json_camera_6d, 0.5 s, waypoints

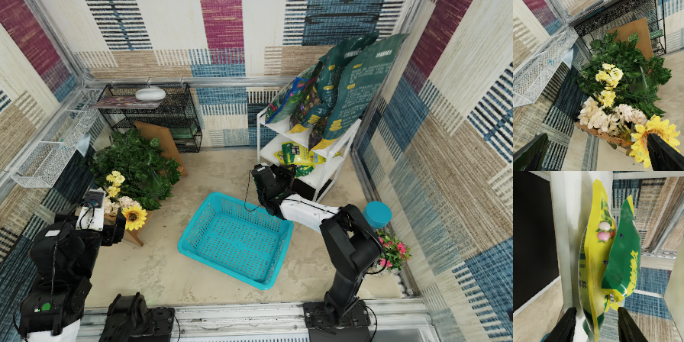R 130 1 878, 53 -48 70, 13 -77 -63, 40. L -414 103 617, -29 -54 79, 87 19 45, 94. Camera 893, -1 -62 -78
{"right": {"position": [0.130, 0.001, 0.878], "rotation": [-0.840, -0.422, 0.341, 0.131, -0.767, -0.628], "gripper": 0.040}, "left": {"position": [-0.414, 0.103, 0.617], "rotation": [0.391, -0.823, -0.412, 0.873, 0.190, 0.450], "gripper": 0.094}}

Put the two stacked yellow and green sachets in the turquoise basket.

{"right": {"position": [0.132, -0.006, 0.884], "rotation": [-0.845, -0.421, 0.330, 0.136, -0.765, -0.629], "gripper": 0.040}, "left": {"position": [-0.414, 0.103, 0.617], "rotation": [0.391, -0.823, -0.412, 0.873, 0.190, 0.450], "gripper": 0.094}}
